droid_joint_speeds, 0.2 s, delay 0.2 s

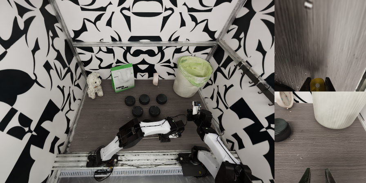R joints -9 50 19 2 -7 -5, 303 -329 130, 88 -1 -48, 1 -100 3, 22. L joints -72 129 104 -65 -4 17, 136 -103 38, 6 3 -100, -100 -1 -6, 22. Camera -129 98 898, 63 -3 -78, -2 -100 2

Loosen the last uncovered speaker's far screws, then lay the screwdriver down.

[0.02, 0.00, -0.01, -0.03, 0.03, 0.02, 0.77, 0.00, 0.01, -0.03, 0.03, 0.00, 0.00, 1.00]
